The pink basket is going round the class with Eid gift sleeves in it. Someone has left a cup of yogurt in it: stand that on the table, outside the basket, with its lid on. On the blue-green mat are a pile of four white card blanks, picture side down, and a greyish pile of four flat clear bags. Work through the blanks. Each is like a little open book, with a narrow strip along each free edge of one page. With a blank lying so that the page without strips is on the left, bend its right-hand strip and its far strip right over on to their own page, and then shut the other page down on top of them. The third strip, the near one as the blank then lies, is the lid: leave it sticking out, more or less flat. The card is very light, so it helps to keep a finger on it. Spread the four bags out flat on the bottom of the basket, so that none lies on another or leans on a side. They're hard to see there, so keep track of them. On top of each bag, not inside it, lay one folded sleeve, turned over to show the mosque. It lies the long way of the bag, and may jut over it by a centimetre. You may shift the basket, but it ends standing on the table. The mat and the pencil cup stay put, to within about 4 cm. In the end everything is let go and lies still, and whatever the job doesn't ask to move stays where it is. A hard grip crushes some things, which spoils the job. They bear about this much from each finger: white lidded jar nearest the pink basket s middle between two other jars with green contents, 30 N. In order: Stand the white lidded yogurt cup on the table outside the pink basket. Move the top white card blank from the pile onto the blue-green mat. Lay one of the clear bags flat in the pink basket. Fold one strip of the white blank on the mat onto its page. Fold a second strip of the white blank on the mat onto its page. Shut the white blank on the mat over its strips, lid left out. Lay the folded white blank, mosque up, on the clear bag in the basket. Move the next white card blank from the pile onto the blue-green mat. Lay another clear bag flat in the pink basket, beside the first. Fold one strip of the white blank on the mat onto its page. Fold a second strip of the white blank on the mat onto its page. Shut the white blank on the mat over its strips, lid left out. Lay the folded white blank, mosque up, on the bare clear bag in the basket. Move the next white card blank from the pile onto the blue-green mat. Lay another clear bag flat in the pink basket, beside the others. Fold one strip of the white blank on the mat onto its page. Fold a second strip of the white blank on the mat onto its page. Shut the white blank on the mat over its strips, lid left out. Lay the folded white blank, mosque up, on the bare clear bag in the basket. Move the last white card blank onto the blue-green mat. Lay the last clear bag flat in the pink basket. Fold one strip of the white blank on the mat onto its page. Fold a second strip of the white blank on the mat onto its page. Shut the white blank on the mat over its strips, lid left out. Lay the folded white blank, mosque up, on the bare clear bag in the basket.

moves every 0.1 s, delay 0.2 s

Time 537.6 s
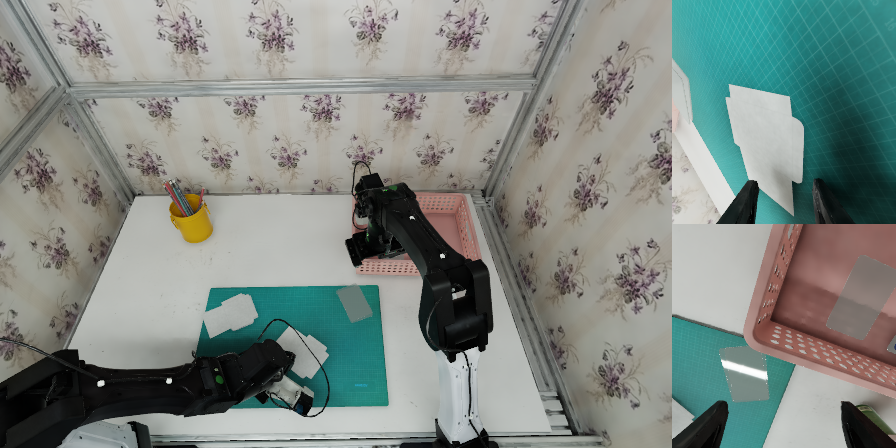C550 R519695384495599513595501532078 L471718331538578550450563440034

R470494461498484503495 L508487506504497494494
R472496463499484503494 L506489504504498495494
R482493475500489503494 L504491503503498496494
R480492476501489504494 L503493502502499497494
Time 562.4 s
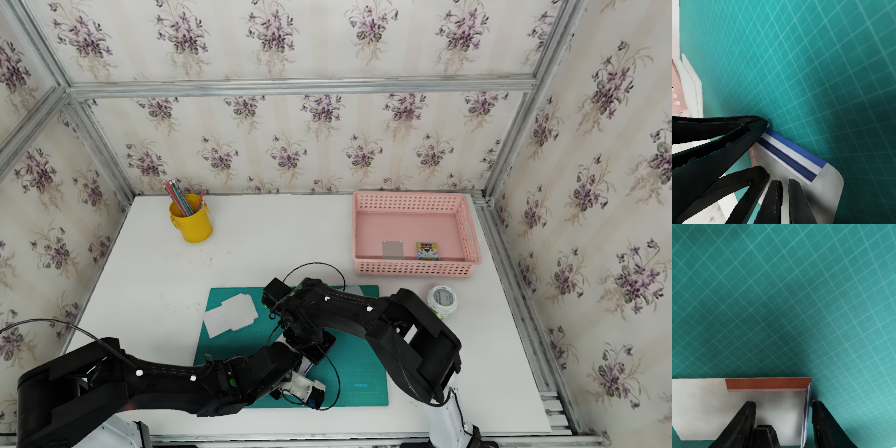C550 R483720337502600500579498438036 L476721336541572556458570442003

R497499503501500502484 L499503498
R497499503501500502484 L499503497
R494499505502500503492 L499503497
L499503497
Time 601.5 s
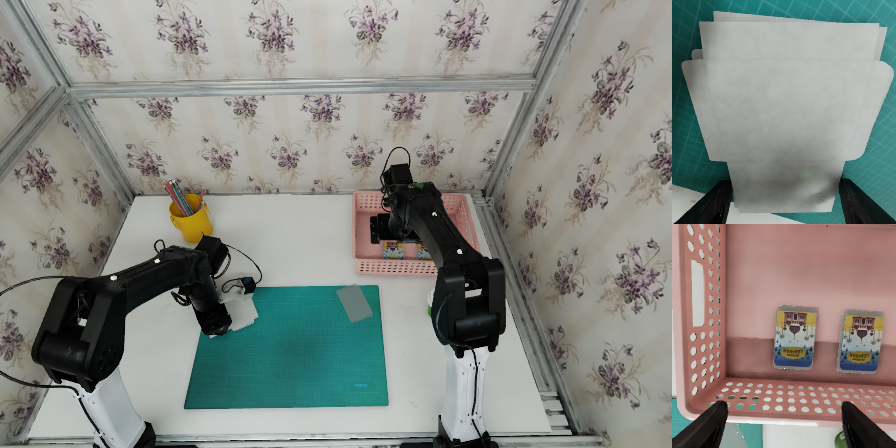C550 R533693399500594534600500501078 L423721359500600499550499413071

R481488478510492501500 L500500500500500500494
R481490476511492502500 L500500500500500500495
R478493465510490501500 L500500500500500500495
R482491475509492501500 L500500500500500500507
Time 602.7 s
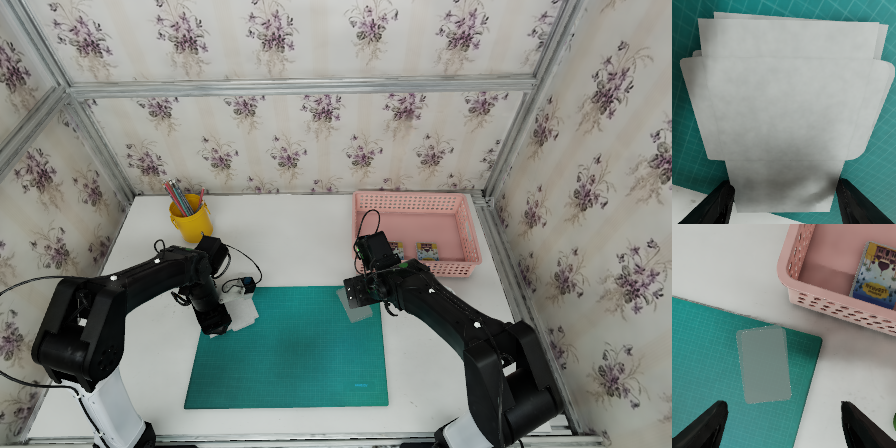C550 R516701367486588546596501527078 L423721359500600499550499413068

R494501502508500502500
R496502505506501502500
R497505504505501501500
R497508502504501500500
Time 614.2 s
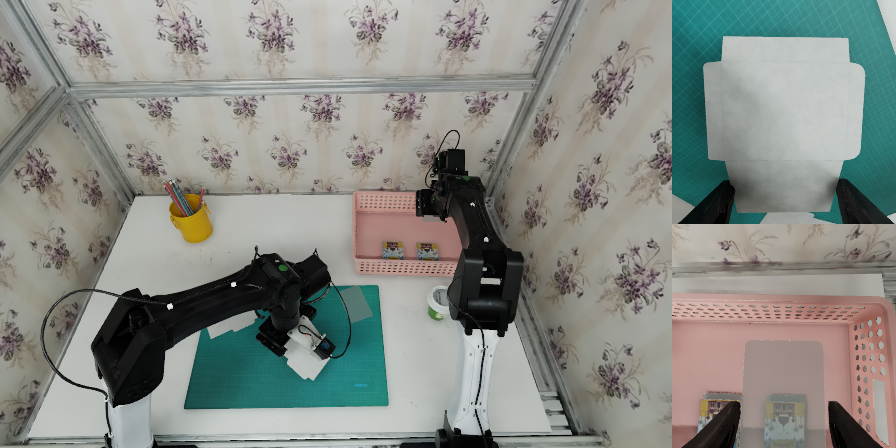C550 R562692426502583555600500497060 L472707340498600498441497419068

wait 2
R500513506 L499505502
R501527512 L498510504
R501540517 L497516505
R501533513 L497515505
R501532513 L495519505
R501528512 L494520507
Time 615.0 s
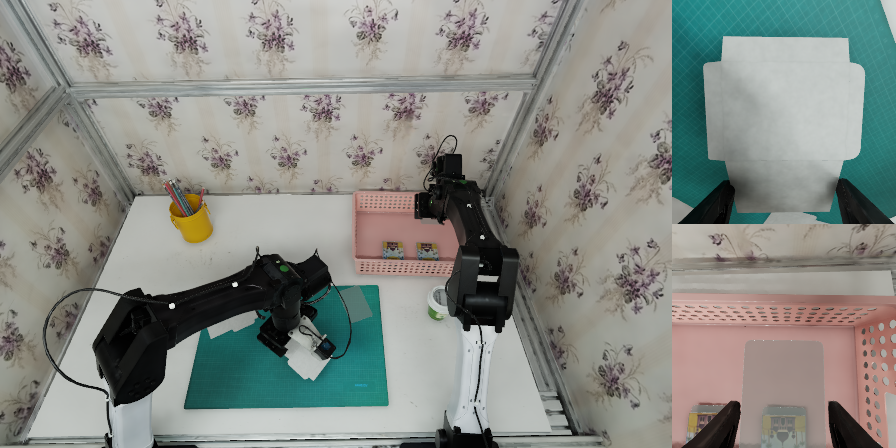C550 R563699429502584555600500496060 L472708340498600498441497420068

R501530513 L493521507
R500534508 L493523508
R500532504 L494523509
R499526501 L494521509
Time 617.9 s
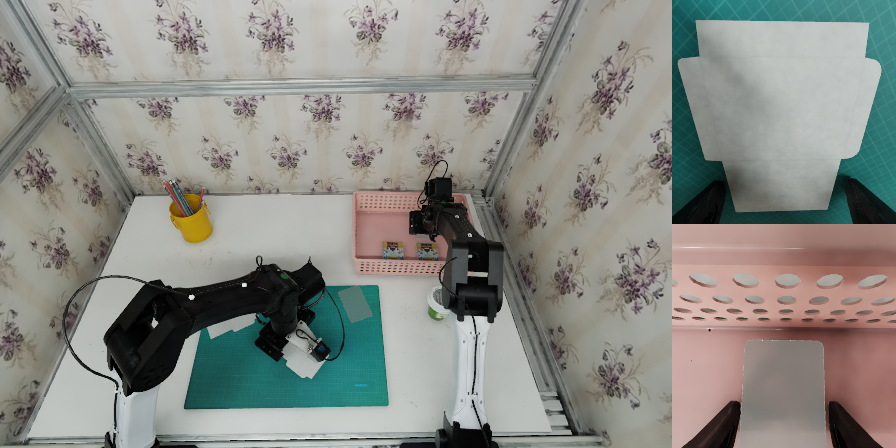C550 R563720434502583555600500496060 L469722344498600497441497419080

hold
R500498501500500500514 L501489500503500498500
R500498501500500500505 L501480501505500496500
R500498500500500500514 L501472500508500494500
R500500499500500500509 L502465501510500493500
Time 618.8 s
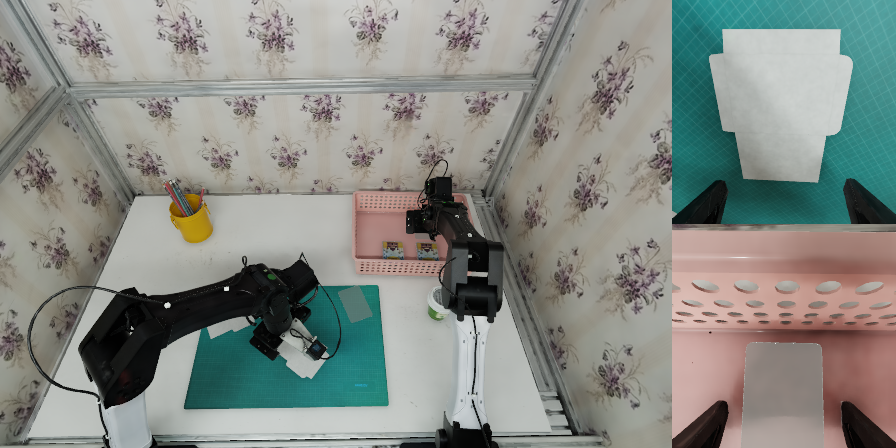C550 R563719435502583555600500496078 L468715343505600505441507420077

R500449496 L511487500519498487494
R500449495 L510488500518498487494
R499444494502500500500 L512485501520498485494
R498443491 L514484502522498484494
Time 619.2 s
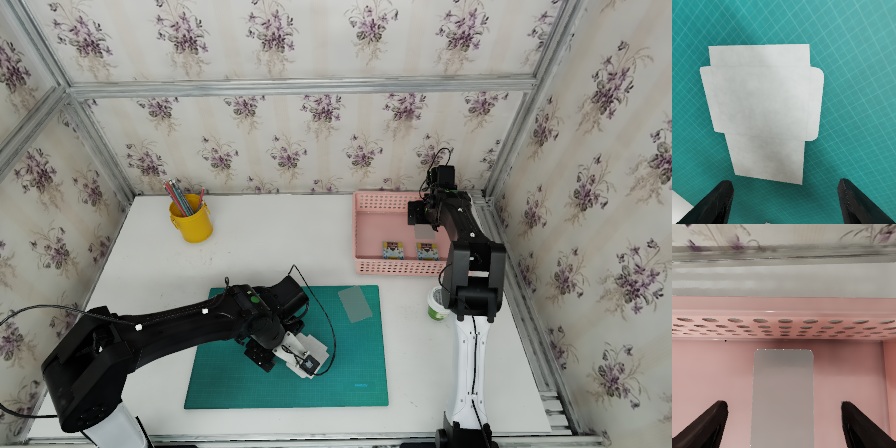C550 R563710436502583555600500496078 L467714338512598515440519422069

R498448490 L513485503520497485494
R489452481500496500500 L515483503520497484494
R481461469497493499500 L515482504521497482494
R479470466496492499500 L514482503519497484494
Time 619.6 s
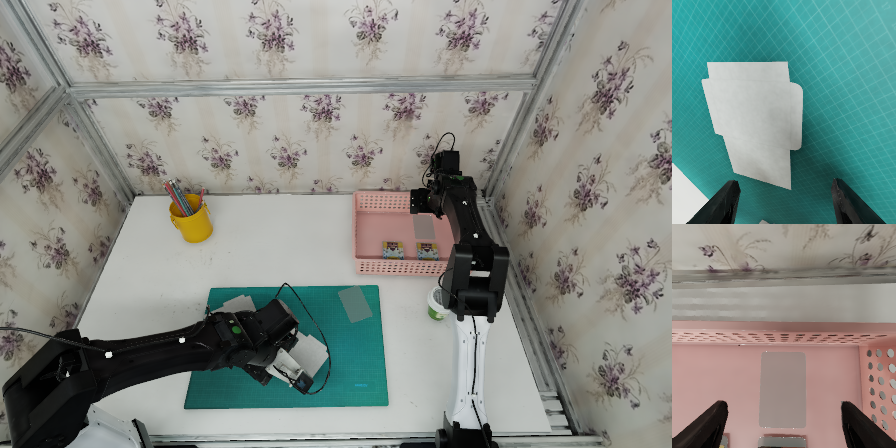C550 R563700436502583556600500496078 L467714334521593528442535427060

R472475463495490499500 L514481504519497484494
R468480462495488499500 L517480506519496483494
R465485458494487499500 L515482504520496483494
R474485468496490499500 L513482506516496485494
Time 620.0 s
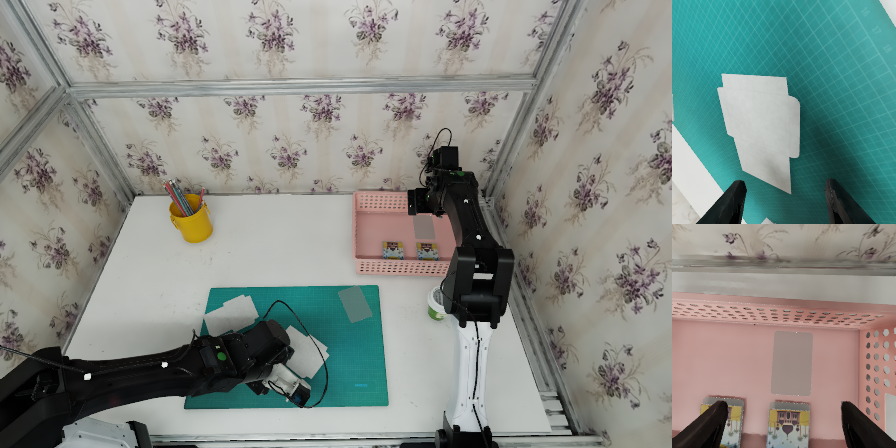C550 R559694428500586551600499502078 L468714331531586540445550434052

R474483468497490499500 L515485511512496487494
R474483466497489499500 L517490515509495489494
R470486458495488499500 L517497514507496491494
R475484468497490500500 L512499510505496493494
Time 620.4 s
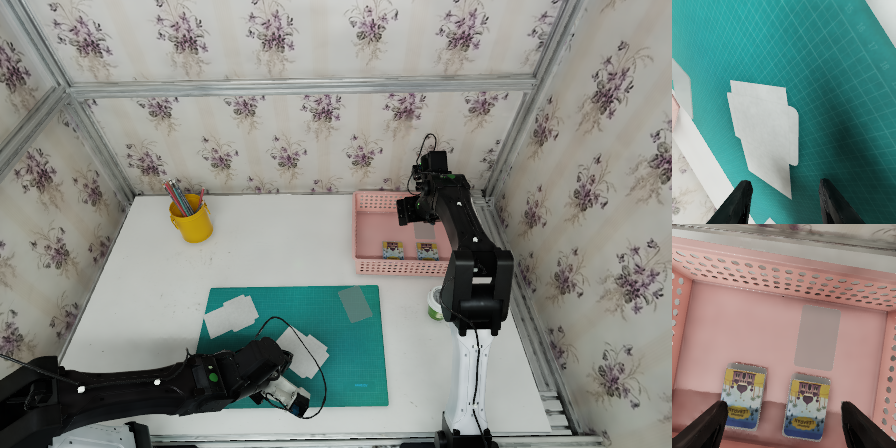C550 R551694419497589545599498511078 L469715330537579548449561439043

R474483468497490500500 L509495508505497494494
R474485464496489500500 L509489507505497493494
R470488456493488499500 L509488507505497493494
R476487464495490500500 L508489506504497494494
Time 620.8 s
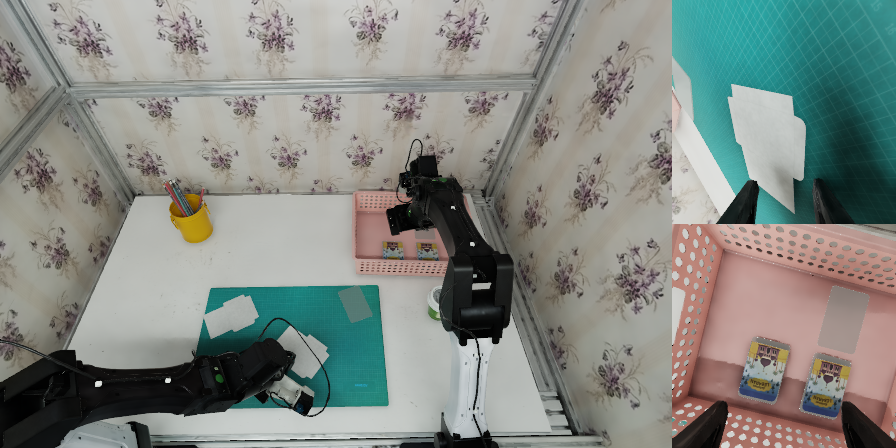C550 R544693411494591540598497521078 L471717331538578550450562440034

R475487464495490500500 L507490506504497495494
R476489461495490500500 L506491505503498495494
R472491454493489499500 L504493504502498497494
R477489463495490500500 L502495502501499498494
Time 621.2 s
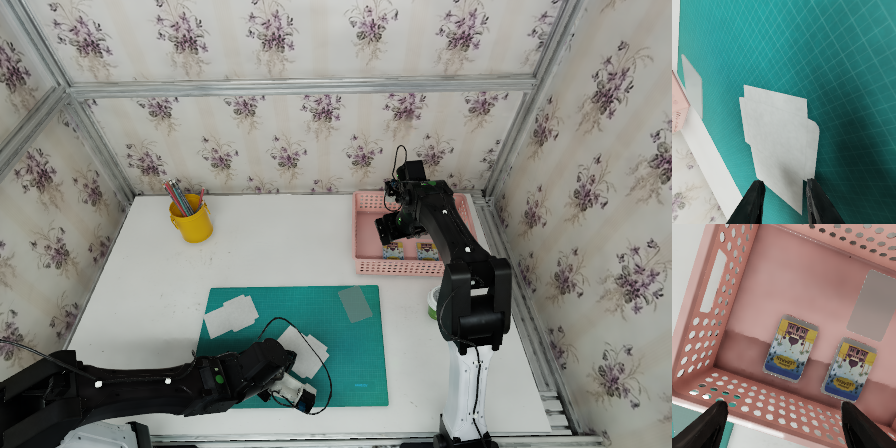C550 R536693402491594534595498530078 L472716332539576552453565441026

R477488463495490500500 L501497501501500499494
R478490461494490500500 L501498500501500499494
R474492453492489499500 L501498500501500499494
R479491461494491500500 L500499500500500500494
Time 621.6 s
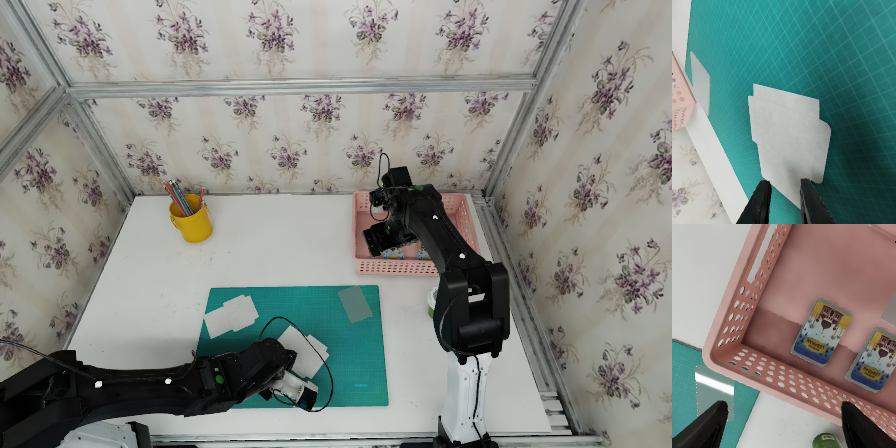C550 R528692394490596527592499539078 L473715333540574554455567441017

R478494461494490500495 L499500500500500500495
R480497459494490500495 L499500500500500500495
R476501454493489499494
R472503451493488499494
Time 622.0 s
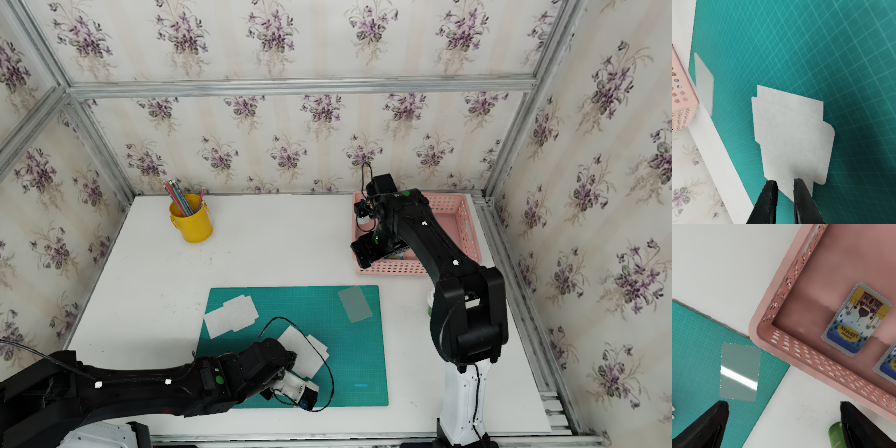C550 R521693385488597521588500547076 L473714333541574554456568441008

R471503452493488500494
R474505453493489500494
R484500465494493500494
R484501465494493500494
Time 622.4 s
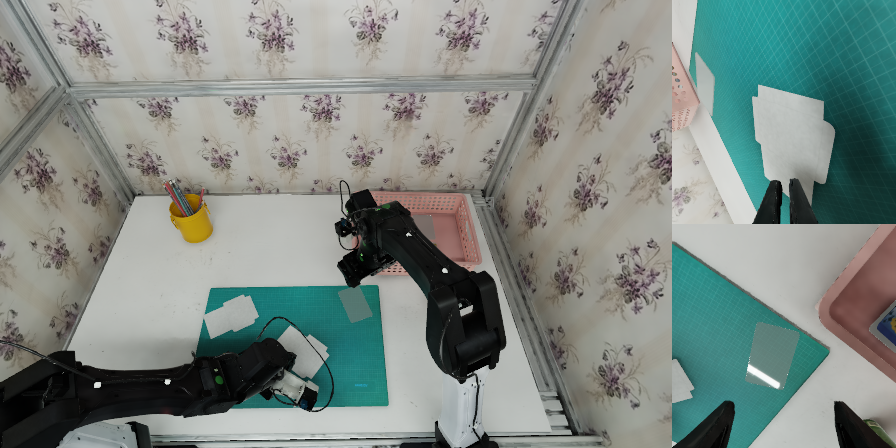C550 R512697374488599513582502558067 L473714333541574554456568441004

R483502463494492500494
R478506456493491500494
R483502463494493501494
R483501465494494501494
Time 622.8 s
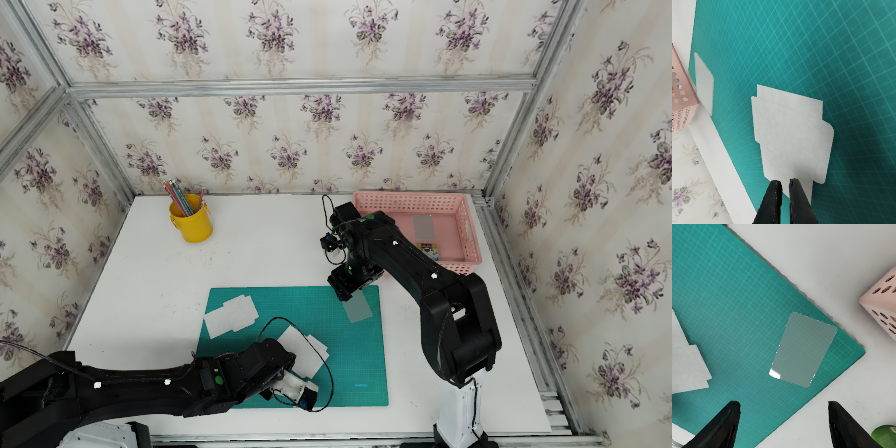C550 R505700366489599506576504565059 L473714333541574554456568441004

R482501465494494501494
R479505458493492500494
R484503464494493500494
R485505465493494500494
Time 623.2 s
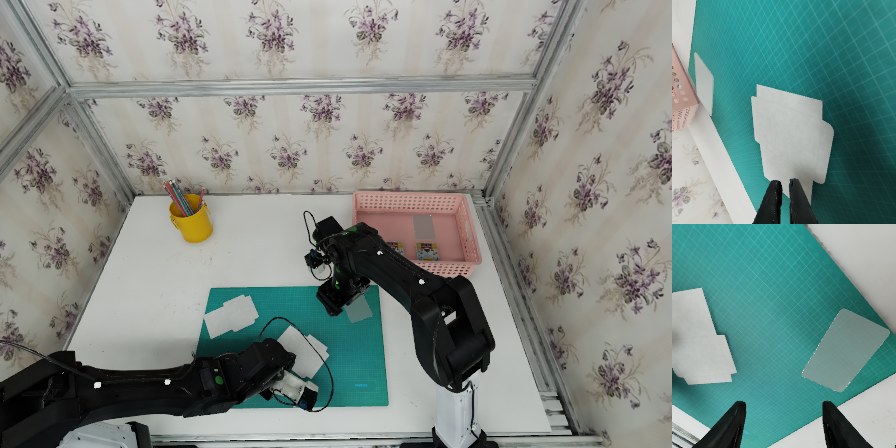C550 R498703357489599500570507571051 L473714333541574554456568441004

R487506468493495500494
R488509467492494499494
R487511467492494498494
R493510474493496498494
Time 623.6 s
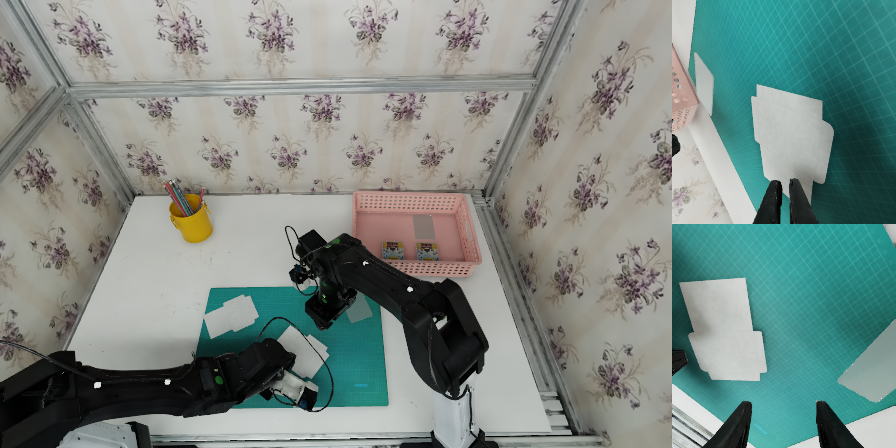C550 R492704350489599496564510576042 L473714333541574554456568441004

R498513482494499498494
R500514487495500498494
R500515489495500498495
R499515488495500498500
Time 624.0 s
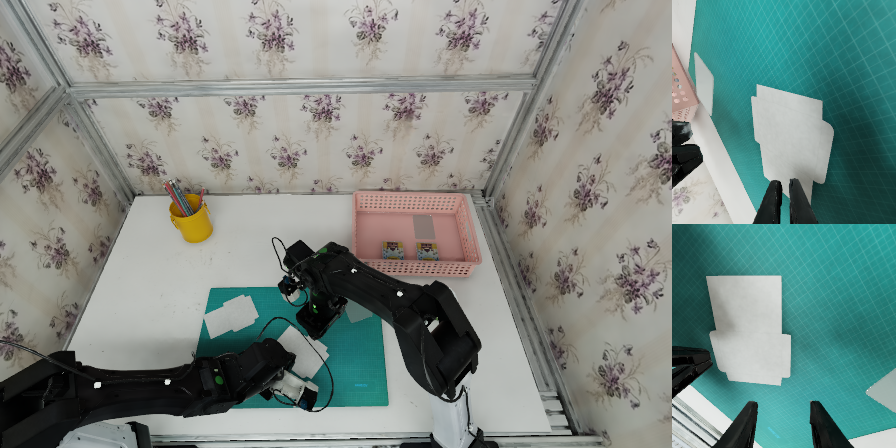C550 R488707345490599493560512579034 L473714333541574554456568441004

R500514488496500498500
R500513488496500499500
R500513488496500499500
R501512489496500499500
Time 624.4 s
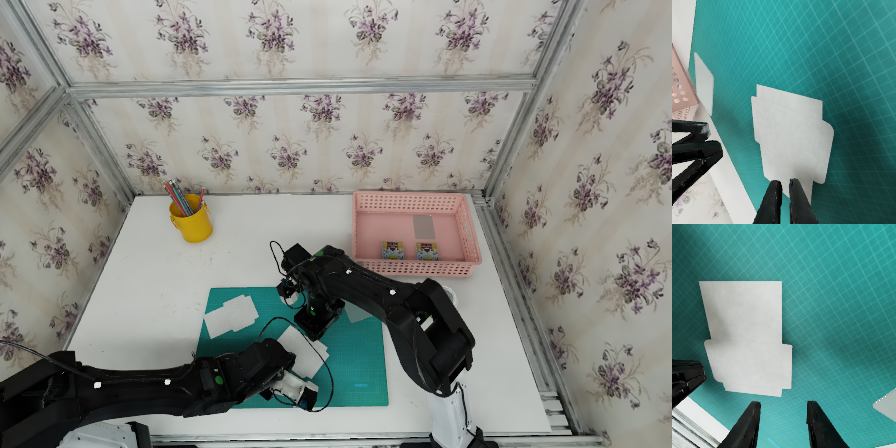C550 R486710345490599492560512579031 L473714333541574554456568441004

R502510488496500498500
R503507488496500498500
R504505488496500498500
R504504488496500498500
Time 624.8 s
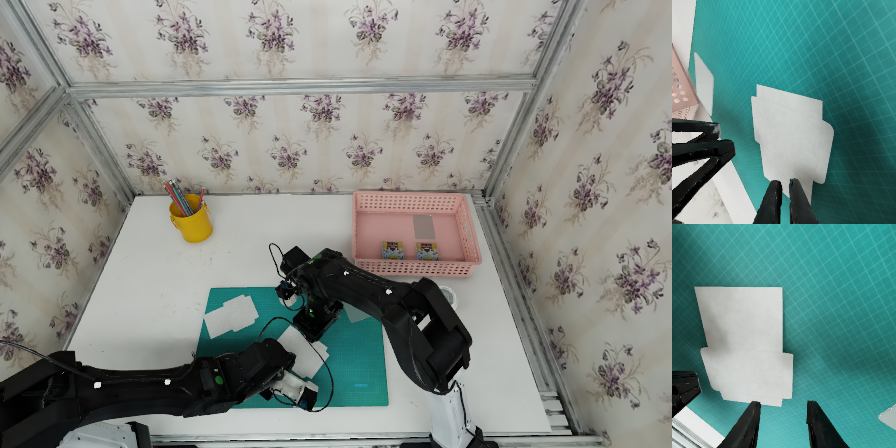C550 R486712346490599492560512579031 L473714333541574554456568441004

R505504488495500498500
R505504488495500498500
R505504488496500498500
R504503490497500498500
R503501493
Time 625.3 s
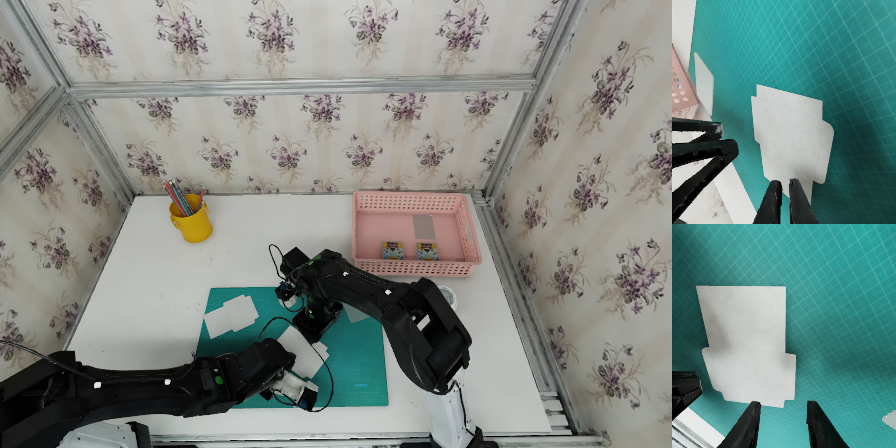C550 R486713345490599491560513579031 L473714333541574554456568441004

R501498498
R501498500
R501498501
hold
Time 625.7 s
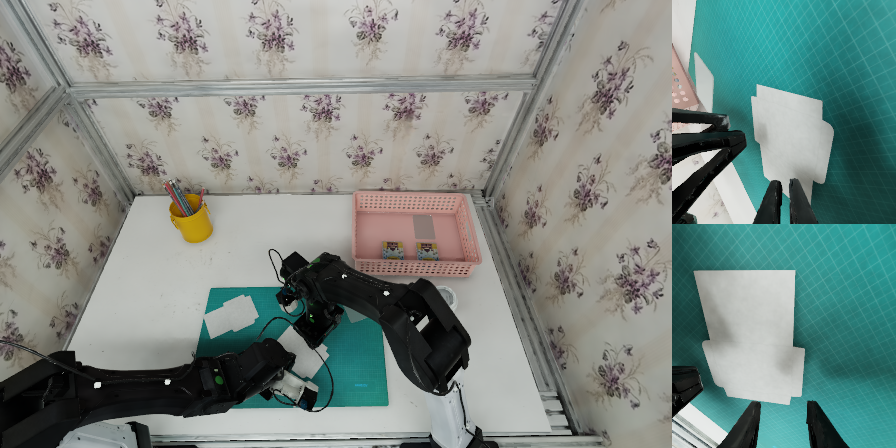C550 R486714342491599488560514579031 L473714333541574554456568441004

R500498501
R500498501
hold
R500498501
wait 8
R498505502 L502506502
R496511503 L504511503
R496511504 L505511503
R495514504 L504513503
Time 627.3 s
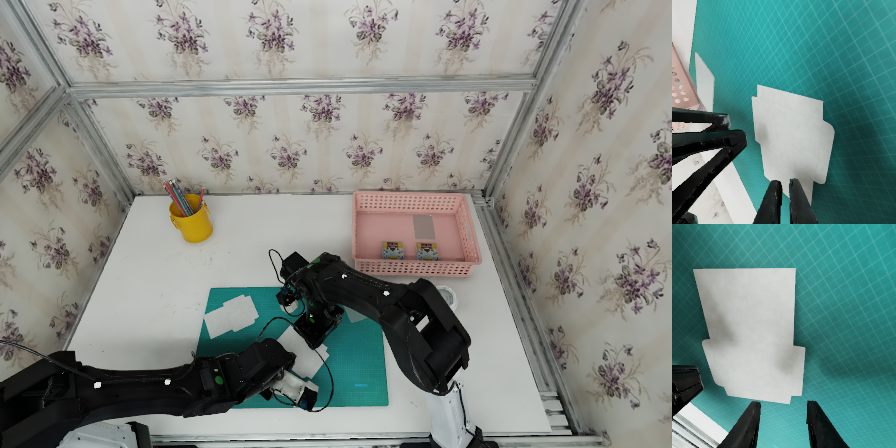C550 R486714342491599488560514579031 L473714333541573554456568442004

R495517504 L504510503
R495520504499499499500 L505509504
R496521503 L504508503
R497521502 L503509503500499500500
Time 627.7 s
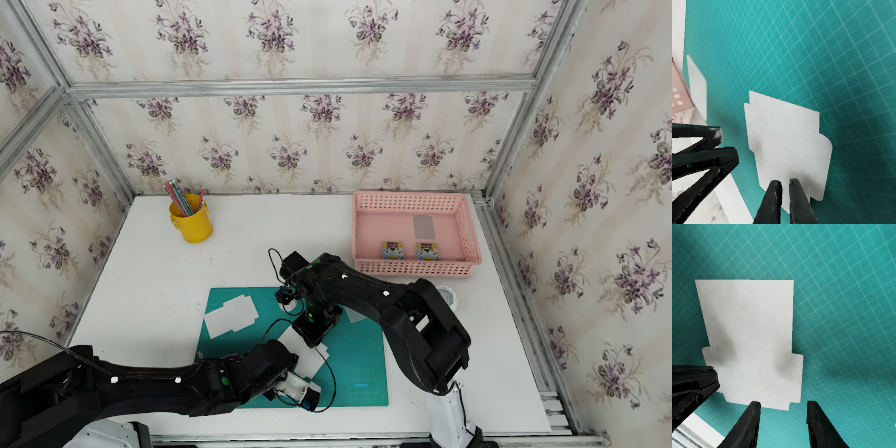C550 R485714343490599490560514579031 L474717334541574554455568442004

R496518502 L503509504
R496516501 L503509503
R497516501 L502508503
R497517501 L502507503
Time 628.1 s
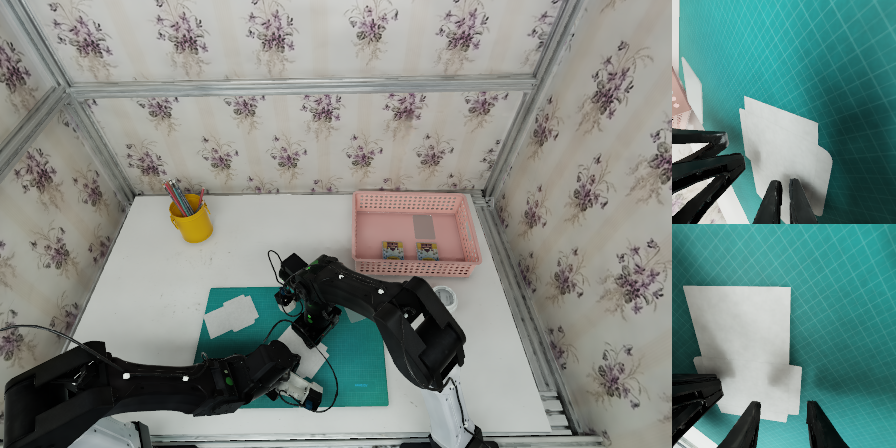C550 R485717344490599490560514579031 L475720334541574554455568442004

R497517500 L502506503
R498516500 L501505502
R498514499 L500504502
R499513499 L500505501
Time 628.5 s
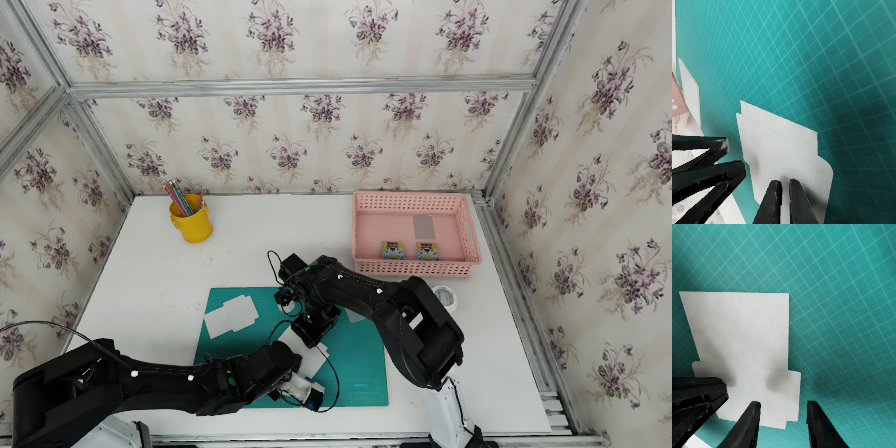C550 R484718344490599490560514579031 L476721335541573554455568442004

R499513499 L499505501
R499513499 L499505501
R499511499 L499504501
R499507499 L499504501
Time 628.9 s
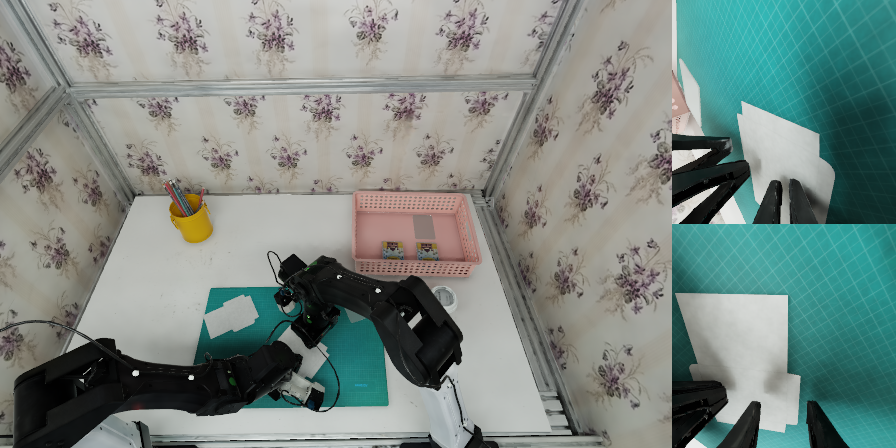C550 R484719345490599490560514579031 L476721335541573554456568442004

R498503499 L498504501
R498503500 L498504500
R498503500 L498504500
R499503500 L498504500
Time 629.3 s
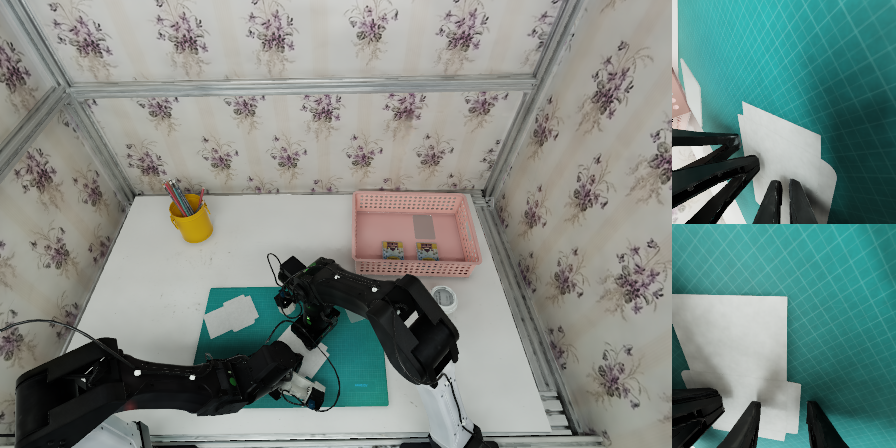C550 R484720344491599489560514579031 L476721335542573555456569442004

R495503495 L497504500
R492502491 L497504500
R489502487 L497504500
R486501483 L498504500
R486498483497500502500 L497504500
R485495482496499504500 L497504500
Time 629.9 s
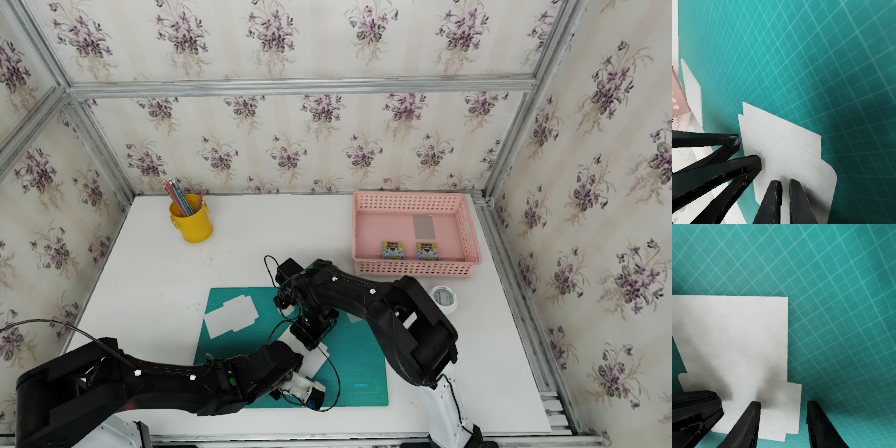C550 R484721344494599492561510579031 L477721335542573555456569442004

R487491484495500505500 L497504500
R487488483494500505500 L497504500
R487487483494500505500 L497504500
R487485483494499505500 L497504500
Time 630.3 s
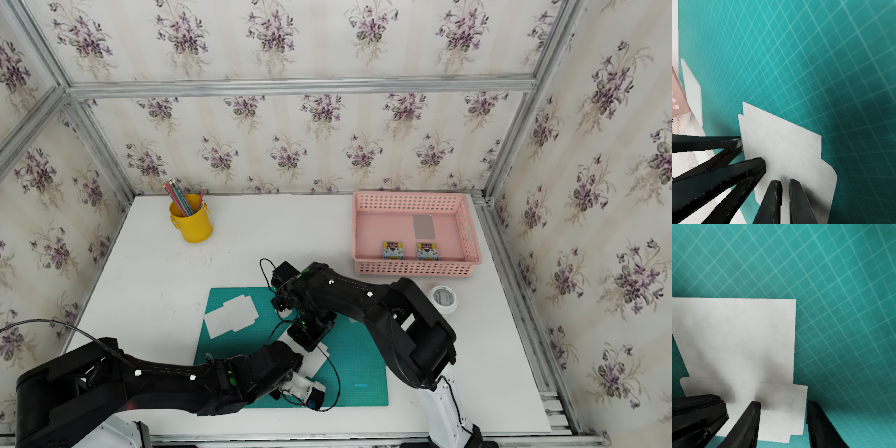C550 R483721344496600494561508579031 L477721335542573555456569442004

R486484483494499505495 L497504500
R487482483494499505495 L497504500
R486481483494499505495 L497504500
R485481482494499506500 L497504500
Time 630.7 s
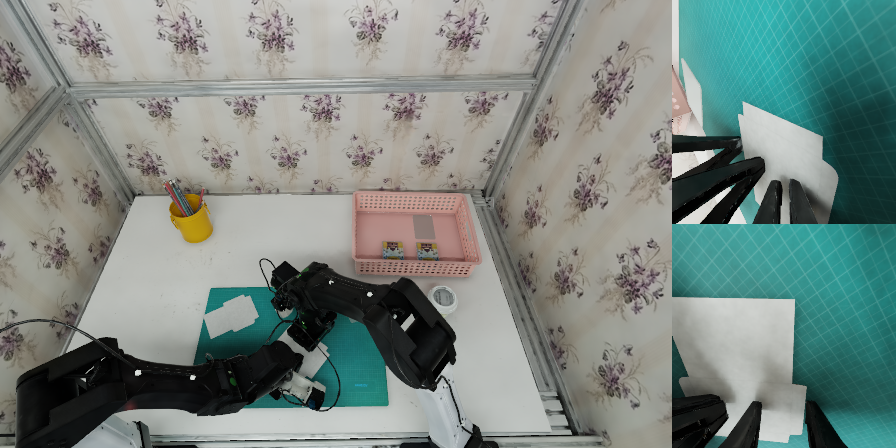C550 R484720344497600494561507579028 L477721335542572555456569442004

R485480482494499506495 L497504500
R485479482494499506500 L497504500
R484478481494499507500 L497504500
R484478483495499507500 L497504500
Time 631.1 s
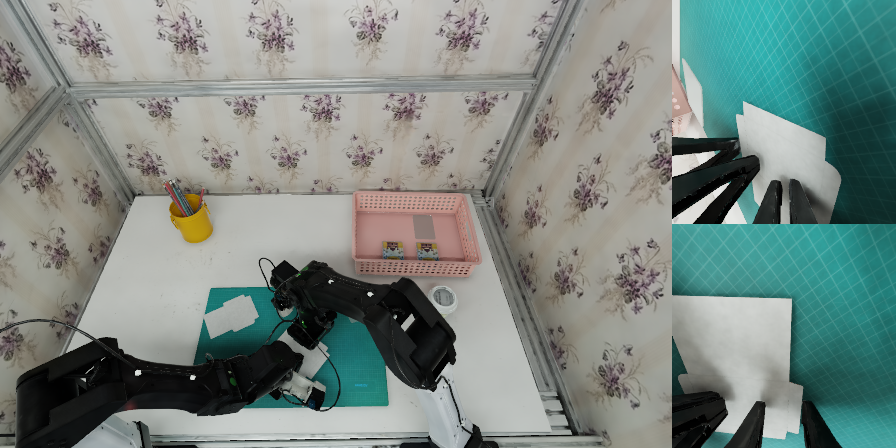C550 R484720344498600494561506579023 L477721335542572555456569442004

R493482493496500506513 L497504500
R502484505498501504513 L497504500
R506486512500502503507 L497504500
R504490510500501503500 L497503500
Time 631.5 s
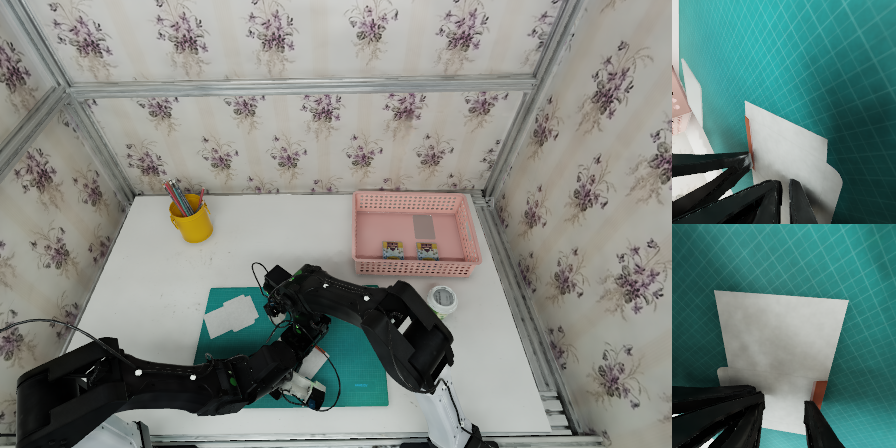C550 R481719339495599489559512580034 L477721335542572555456569442004

R503494507 L497504500
R501497505 L497504500
R501497504 L497504500
R502499503 L497504500
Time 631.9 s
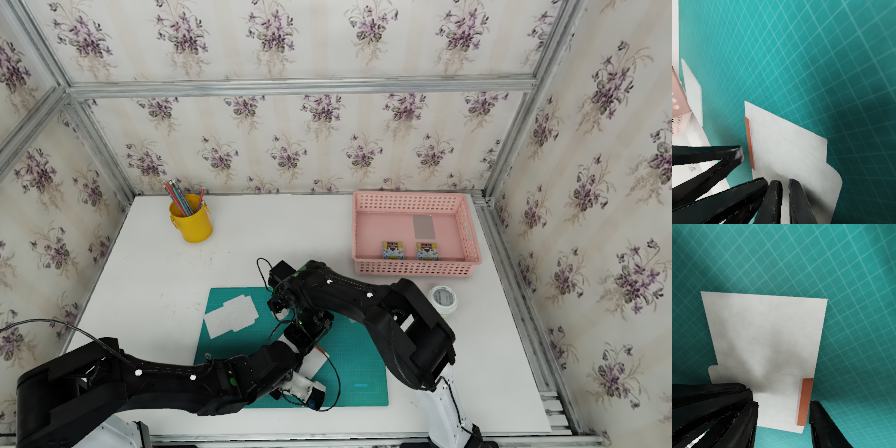C550 R481718341494599488560513579034 L477721335542572555456569442004

R503502502 L497504500
R503502501 L497503500
R503502501 L497503500
R503500501 L497504500
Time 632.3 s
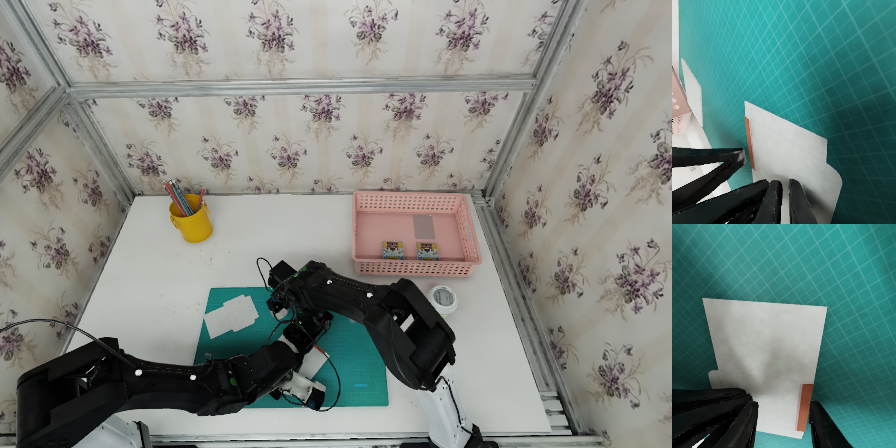C550 R481719341493599489559513579034 L477721335542572555456569442004

R503500501 L497504500
R503499501 L497504500
R503498501 L497503500
R503498501 L497504500
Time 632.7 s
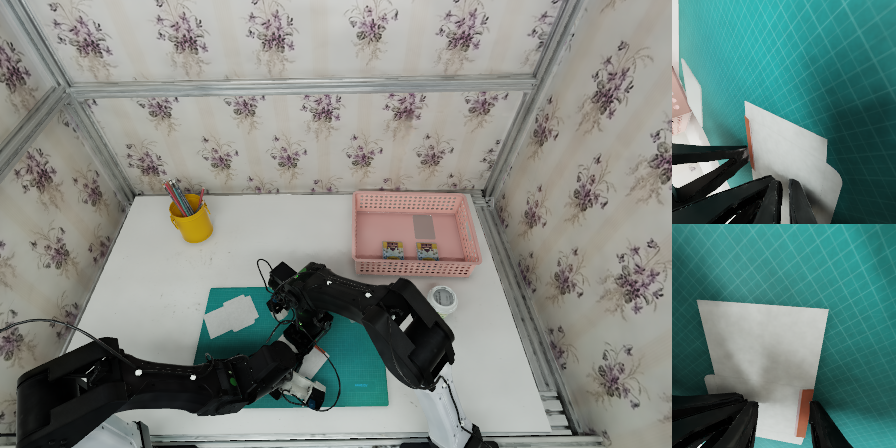C550 R481720341492599489559513579034 L477721335542572555456569442004

R503498501 L497504500
R503498500 L497504500
R503499500 L497504500
R503498501 L497503500
R503499500 L497504500
R503499500 L497504500
R503499500 L497503500
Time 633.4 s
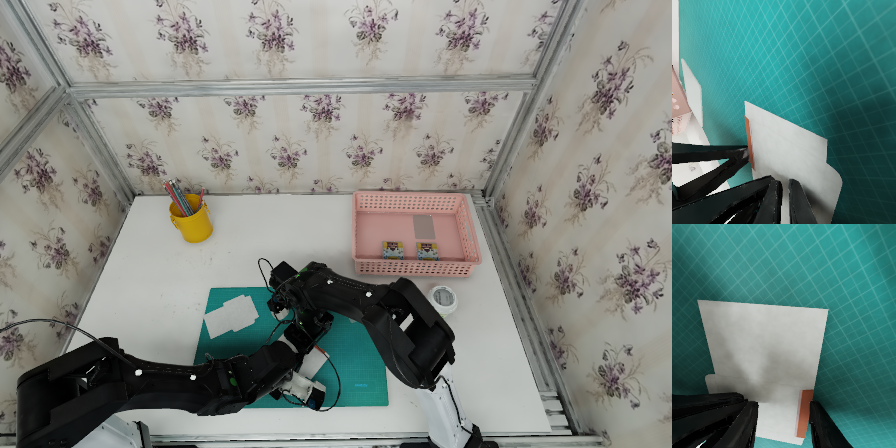C550 R481720341492599488559515579034 L477721335542572555456569442004

R502499500 L497503500
R502499500 L497504500
R502499500 L497504499
R502498500 L497504500
R502498500 L497504500
R502498500 L497504499
R502498500 L497503500
R502498500 L497504500
R502498499 L497504500
R502498499 L497504500
R501498500 L497503500
R501498500 L497503499
L497504500
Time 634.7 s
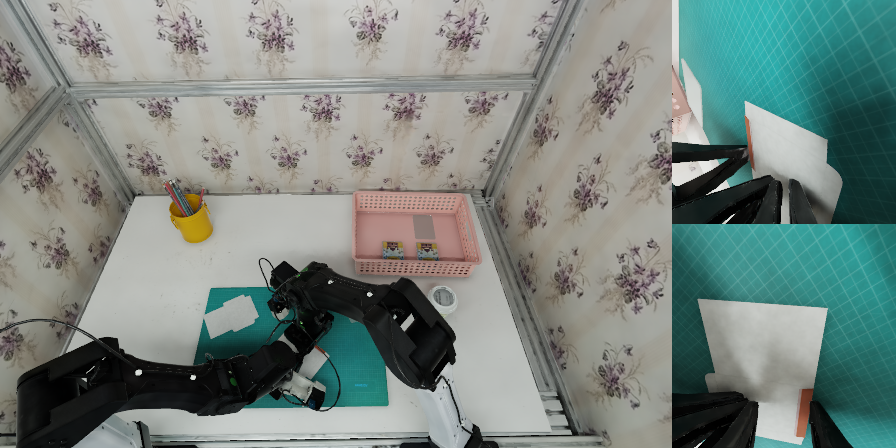C550 R481720341491599488559515579034 L477721335542572555456569442004

R495498501 L497504499
R493498502502500503500 L497503500
R493498502502500503500 L497504500
R493498502502500503500 L497504500
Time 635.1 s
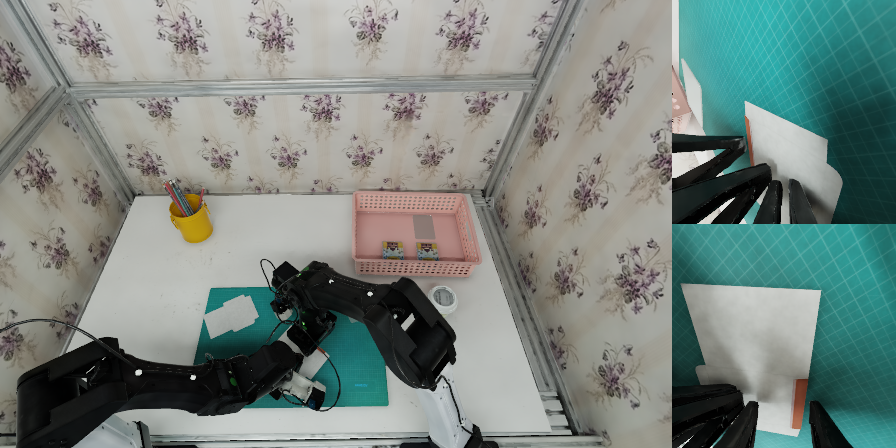C550 R483720341495599487560513579034 L477721335542572555456569442004

R494498502501500503500 L497504499
R496498502 L497503500
R497498501 L497503500
R497498500 L497504499
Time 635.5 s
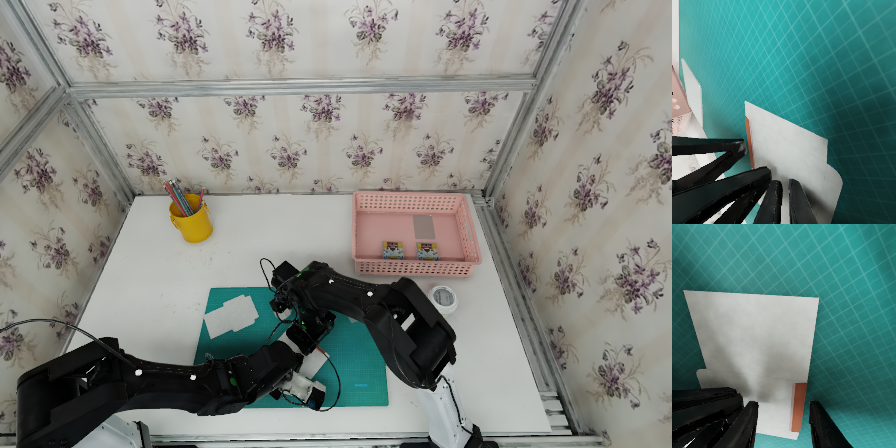C550 R482720342493599489560513579034 L477721335542572555456569442004

R498499499 L497504499
L497503500
L497504500
L497504499
